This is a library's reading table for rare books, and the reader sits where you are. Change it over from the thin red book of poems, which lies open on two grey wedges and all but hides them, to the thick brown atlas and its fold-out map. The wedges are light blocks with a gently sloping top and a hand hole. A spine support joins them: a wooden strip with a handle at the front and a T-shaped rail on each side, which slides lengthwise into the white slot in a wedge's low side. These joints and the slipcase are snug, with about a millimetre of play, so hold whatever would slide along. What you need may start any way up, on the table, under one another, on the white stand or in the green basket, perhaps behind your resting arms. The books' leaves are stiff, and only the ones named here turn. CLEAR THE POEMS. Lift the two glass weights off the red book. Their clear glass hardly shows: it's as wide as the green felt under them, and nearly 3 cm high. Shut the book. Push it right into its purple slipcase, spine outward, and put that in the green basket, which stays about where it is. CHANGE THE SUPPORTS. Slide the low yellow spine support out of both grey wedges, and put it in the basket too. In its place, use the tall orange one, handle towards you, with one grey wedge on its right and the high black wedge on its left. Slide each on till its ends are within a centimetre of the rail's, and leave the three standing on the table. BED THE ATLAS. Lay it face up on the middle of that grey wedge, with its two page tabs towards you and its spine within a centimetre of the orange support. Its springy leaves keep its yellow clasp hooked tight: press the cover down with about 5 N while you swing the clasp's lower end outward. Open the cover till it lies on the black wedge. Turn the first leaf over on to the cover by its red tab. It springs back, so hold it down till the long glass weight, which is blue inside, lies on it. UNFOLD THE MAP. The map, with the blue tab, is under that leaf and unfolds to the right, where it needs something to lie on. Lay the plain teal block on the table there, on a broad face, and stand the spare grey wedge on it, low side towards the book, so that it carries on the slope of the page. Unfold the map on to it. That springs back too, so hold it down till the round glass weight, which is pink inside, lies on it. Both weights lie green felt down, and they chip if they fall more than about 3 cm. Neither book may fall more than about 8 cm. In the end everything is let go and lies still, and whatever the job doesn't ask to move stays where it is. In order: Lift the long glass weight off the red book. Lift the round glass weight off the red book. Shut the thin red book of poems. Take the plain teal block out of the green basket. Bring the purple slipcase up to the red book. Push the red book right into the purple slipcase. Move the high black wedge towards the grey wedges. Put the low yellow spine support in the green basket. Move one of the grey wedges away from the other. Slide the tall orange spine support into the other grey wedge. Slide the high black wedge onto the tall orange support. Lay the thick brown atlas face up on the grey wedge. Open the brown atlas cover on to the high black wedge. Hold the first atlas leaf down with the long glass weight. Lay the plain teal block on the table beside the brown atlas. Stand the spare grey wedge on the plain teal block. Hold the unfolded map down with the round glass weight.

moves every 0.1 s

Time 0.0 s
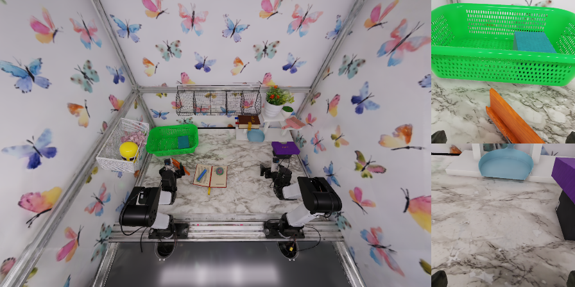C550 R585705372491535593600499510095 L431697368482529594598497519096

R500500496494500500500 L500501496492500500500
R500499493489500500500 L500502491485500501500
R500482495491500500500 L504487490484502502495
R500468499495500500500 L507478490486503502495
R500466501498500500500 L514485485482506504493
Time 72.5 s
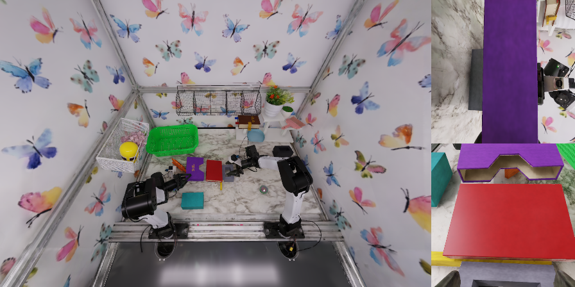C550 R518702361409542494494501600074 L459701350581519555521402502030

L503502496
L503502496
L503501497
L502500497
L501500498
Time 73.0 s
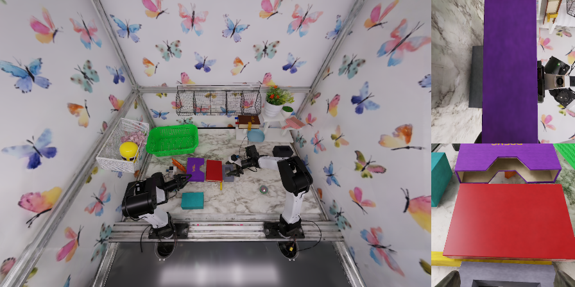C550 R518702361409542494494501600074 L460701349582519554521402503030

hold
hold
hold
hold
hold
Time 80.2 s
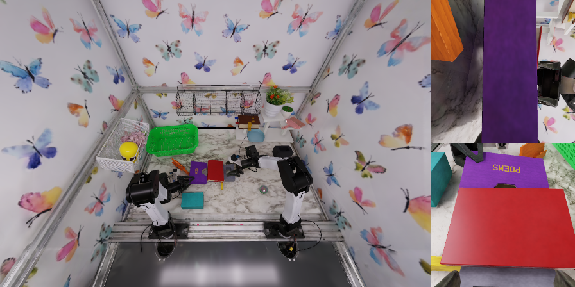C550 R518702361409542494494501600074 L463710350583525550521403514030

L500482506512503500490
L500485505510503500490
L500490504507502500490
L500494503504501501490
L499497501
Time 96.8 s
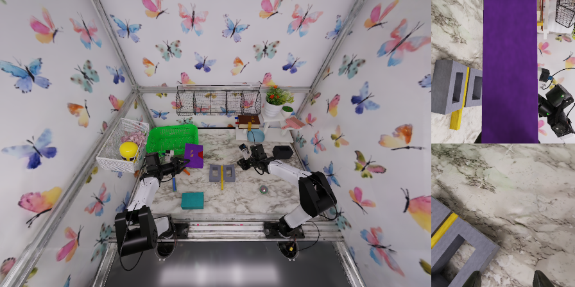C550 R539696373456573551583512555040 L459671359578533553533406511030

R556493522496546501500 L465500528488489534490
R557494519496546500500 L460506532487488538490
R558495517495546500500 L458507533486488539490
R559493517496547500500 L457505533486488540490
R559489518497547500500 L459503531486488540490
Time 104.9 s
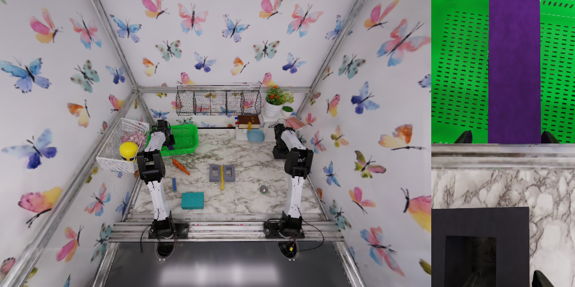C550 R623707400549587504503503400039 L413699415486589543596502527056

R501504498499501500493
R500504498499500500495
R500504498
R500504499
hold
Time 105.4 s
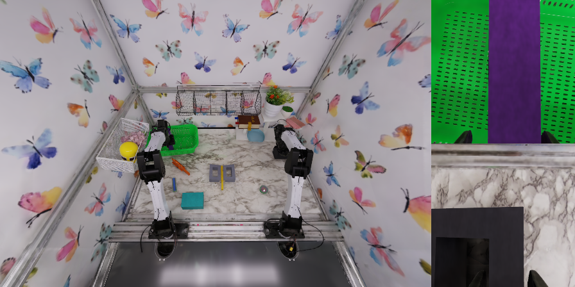C550 R623708399549587502503501400032 L413699415486589543596502527056

R500500502500500500468
R500500502500500500467
R500500501500500500481
R500500501500500500481
R500500502500500500481
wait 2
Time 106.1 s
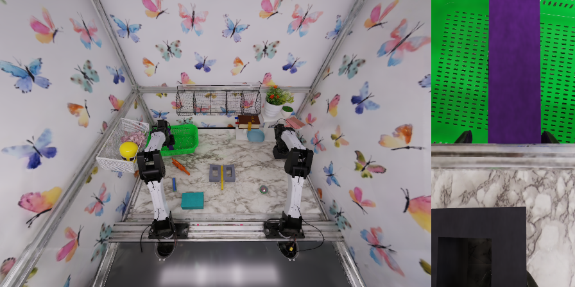C550 R623707399549587503503502400020 L413699415486589543596502527056

R500502499
R500504498
R500503499
R500503499
R500502499
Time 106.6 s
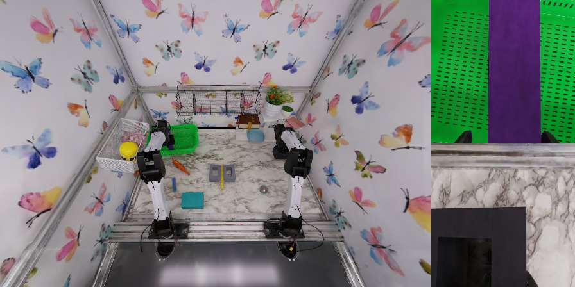C550 R623707399549587503503501400020 L413699415486589543596502527056

hold
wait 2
R499485494498500500490
R498471488495500500490
R497462492496499501490
R496460497498498501490
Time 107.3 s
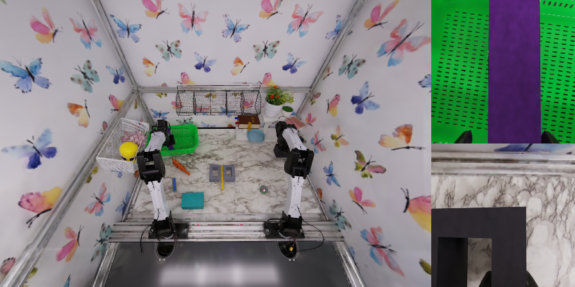C550 R623699399548587502503501400020 L413699415486589543596502527056

R487476499497490504490
R479493499494483506490
R468501496490474509490
R459496496490467510490
R453487496493463511490
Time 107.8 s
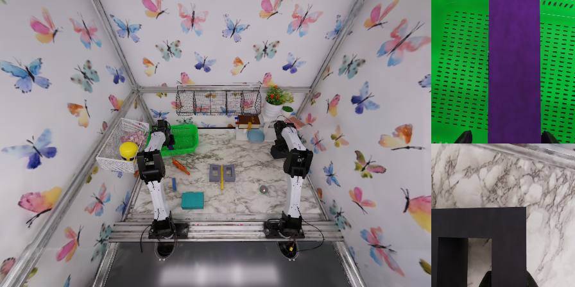C550 R616701397540592500525489404020 L413699415486589543596502527056

R452478497495461511490
R454474496498461511490
R456476495498460511490
R456481491497459511490
R456483491498459511490
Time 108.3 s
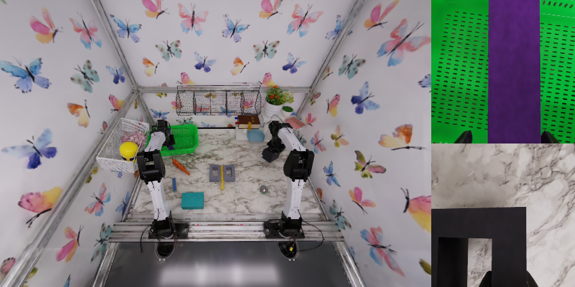C550 R600698392525597504567485427020 L413699415486589543596502527056

R455484490499459511490
R455483488500459511490
R455482487502458511490
R456482486502458512490
R457482485503458512490
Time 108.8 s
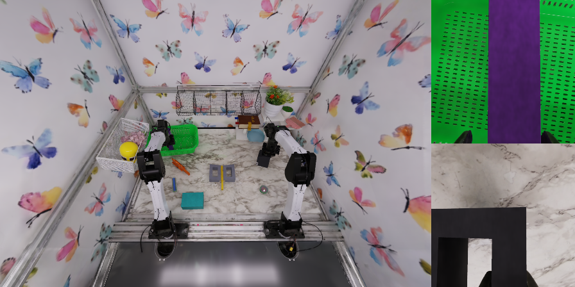C550 R585696384510599505594492468020 L413699415486589543596502527056

R457483484504458512490
R457485481504458512490
R457485480505458512490
R458485480506458513490
R458485478507458514490
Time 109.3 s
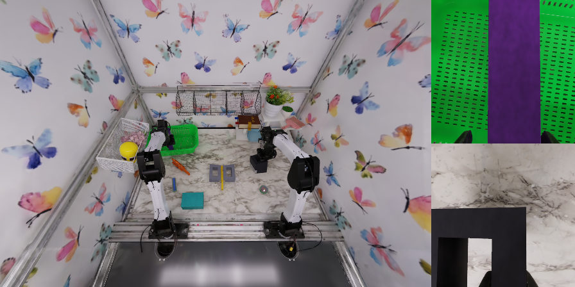C550 R572695373497600504599503516020 L413699415486589543596502527056

R459485476507458514490
R459486475508457514490
R460487474509457515490
R461488472509458515490
R462487471510458516490
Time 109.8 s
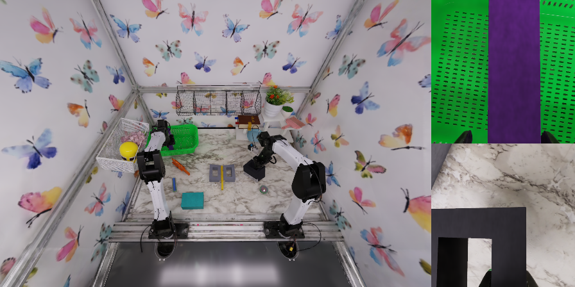C550 R562694361483598501579513560020 L413699415486589543596502527056

R462487471510458516490
R463487469511458517490
R464488468512459518490
R465489465512459518490
R466489465513459519490
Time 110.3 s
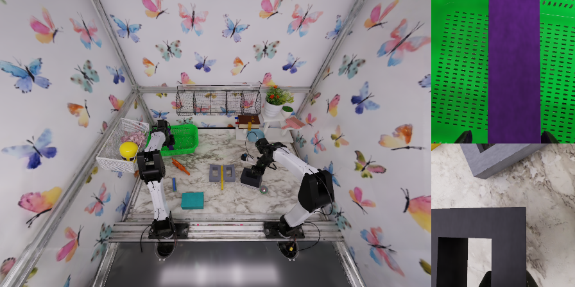C550 R553694347470595496539516590020 L413699415486589543596502527056

R467489465513459519490
R469490464513460519490
R472490468513464519490
R474490472513468518490
R477497481512474516490
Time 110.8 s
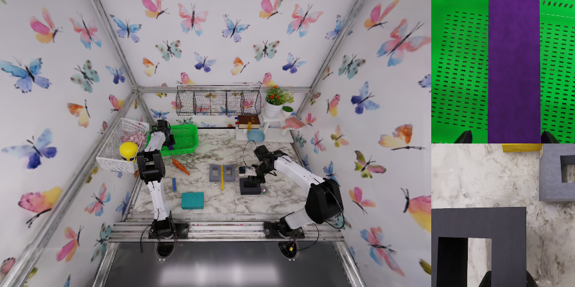C550 R548694336460591491500509600020 L413699415486589543596502527056

R479504487512479514490
R483515492509486512490
R486521496507491510490
R487519499505494509490
R487516499503496508490
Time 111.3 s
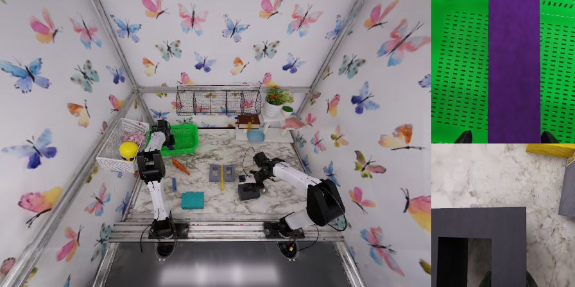C550 R546703332457590491484503599020 L413699415486589543596502527056

R488511498501497507490
R490507494499497506490
R490501494499497506490
R490498495499498506490
R490497495499498506527
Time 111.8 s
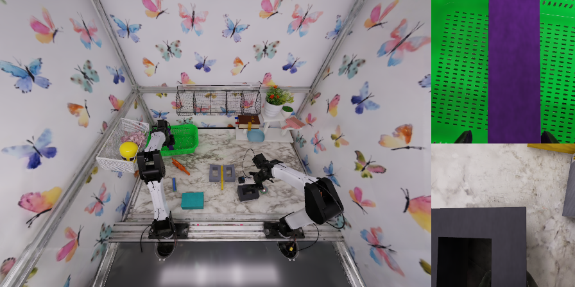C550 R546707332456590491483502599020 L413699415486589543596502527056

R490497494499498506527
R490497494499498506523
R491498494499498505500
R492498495499498504500
R495498497499499503500
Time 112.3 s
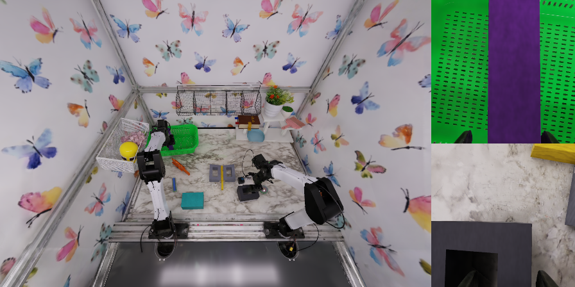C550 R544707331454588490482502598045 L413699415486589543596502527056

R497498499
hold
hold
hold
hold
R509488495497500499500 L502489494497500499500
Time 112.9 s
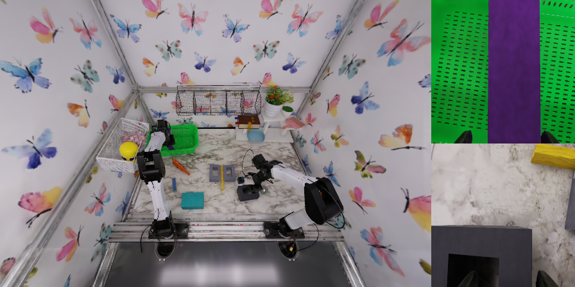C550 R543706330452587489481502598045 L413699415486589543596502527056

R517477490495499498500 L503478487495500499500
R521466493495499498500 L503467487496500499500
R521459498 L503464488
R520461501499499500500 L512470489499502500500
R519465501500499500500 L521476490500503500500
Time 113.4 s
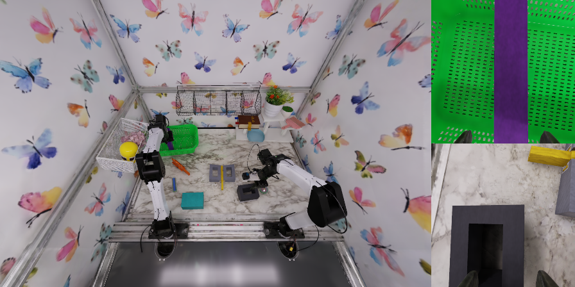C550 R549696331453587487482504598045 L414690414486589543596502527056

R513473507502503499500 L532481487502506500500
R506479515504507499500 L543478485505509500500
R494487520502516497500 L543474473508511500500
R487493525500524496500 L539470466512512500500
R481497528498531494500 L532473454513511500500
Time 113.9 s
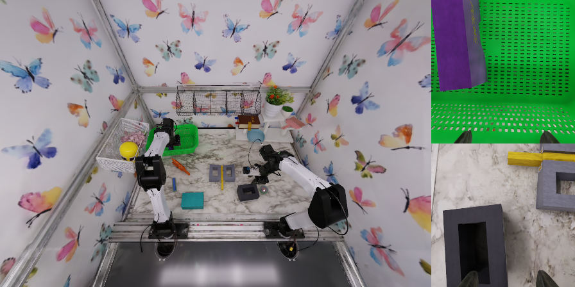C550 R548690336452588494494503600045 L429688403492589545599501515056

R478499530496535493500 L529475450514511500500
R478501532495538492500 L527482447512509501500
R478502533494541492500 L527487446511507501500
R478502533494542492500 L525493445510505501500
R477502533494544492500 L522496443509503501500
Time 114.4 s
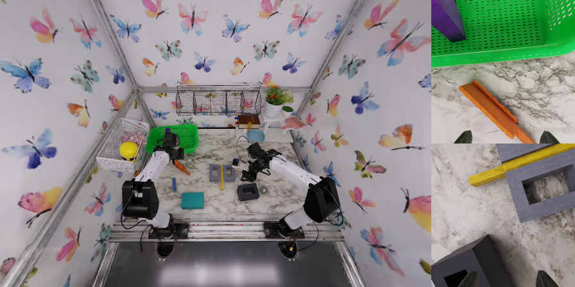C550 R538691342459591502529512595045 L440685380497585552600501504056

R478502531493544491500 L523497446509501502500
R479503529492545490500 L525498449509499502500
R479503528492545489500 L531501456509498502500
R481504526492545489500 L534504459509496502500
R482504524492544488500 L536507463508495501500
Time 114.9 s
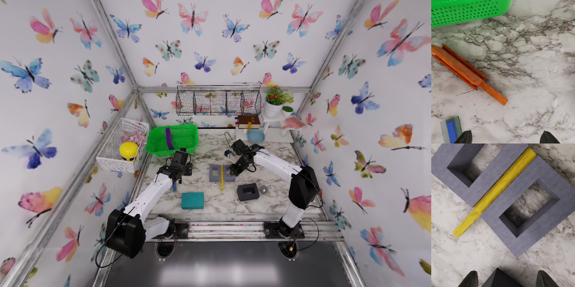C550 R525692351470595507570517569045 L454687357500581559600503495056

R483504523492544488500 L536509464508494501500
R483504523492543487500 L536508466508493500500
R484505521492543487500 L536507467509492500500
R487506518492539487507 L541504470510492496500
R491507514492536487507 L545504473510492494500
